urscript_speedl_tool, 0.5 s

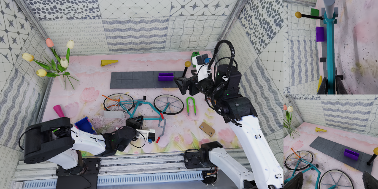R 177 539 411, -54 38 75, 84 15 52, 87. L -10 760 311, 49 35 80, -5 92 -38, 10. Camera 858, -1 86 51, 100 1 0

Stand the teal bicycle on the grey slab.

speedl(in_tool([0.000, 0.000, 0.000, 0.00, 0.00, 0.00]), a=5) # right
rq_move(0) # right
speedl(in_tool([-0.001, -0.086, 0.004, -0.33, 0.02, -0.19]), a=5) # left
rq_move(255) # left
